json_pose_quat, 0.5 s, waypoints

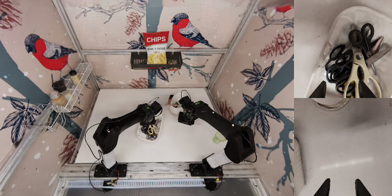R 277 -184 127, 20 6 -98, -27 -96 -11, 34. L 291 71 109, 33 4 -94, 12 -99 0, 44. Camera -148 70 883, 65 0 -76, -1 -100 0
{"right": {"position": [0.277, -0.184, 0.127], "rotation": [0.041, -0.985, 0.139, -0.093], "gripper": 0.034}, "left": {"position": [0.291, 0.071, 0.109], "rotation": [0.012, -0.984, -0.061, -0.167], "gripper": 0.044}}

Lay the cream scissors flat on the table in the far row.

{"right": {"position": [0.251, -0.171, 0.128], "rotation": [0.041, -0.988, 0.147, -0.003]}, "left": {"position": [0.254, 0.035, 0.104], "rotation": [0.034, -0.996, -0.075, -0.028], "gripper": 0.043}}
